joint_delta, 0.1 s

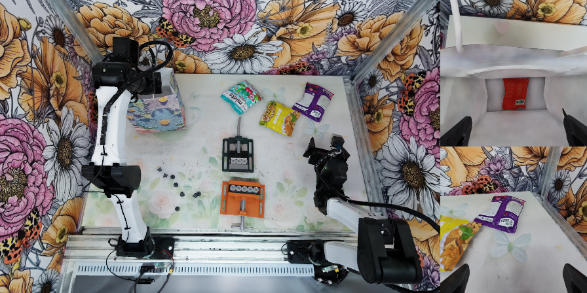R joints 1 87 20 50 15 1, 385 -339 117, 93 -24 -27, -23 -97 6, 93. L joints 1 128 144 -78 -3 -6, 515 318 248, 48 6 -88, 12 -99 0, 90. Camera 58 51 912, 35 0 -94, 4 -100 1

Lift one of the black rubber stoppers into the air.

L498505504501496499501
